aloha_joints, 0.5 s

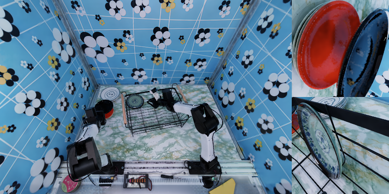R joints 29 119 77 12 -30 1, 453 37 114, 42 80 -44, 78 -56 -27, 24. L joints 21 74 33 -1 12 -80, 340 392 96, 75 5 -66, 65 7 75, 4. Camera -134 56 882, 64 1 -77, 0 -100 -1
[0.366, 1.289, 0.579, -0.011, 0.210, -1.400, 0.04, 0.498, 2.082, 1.337, 0.215, -0.524, 0.010, 0.26]

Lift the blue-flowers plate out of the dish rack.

[0.378, 1.312, 0.542, 0.073, 0.184, -1.423, 0.00, 0.500, 2.092, 1.333, 0.236, -0.532, 0.017, 0.25]
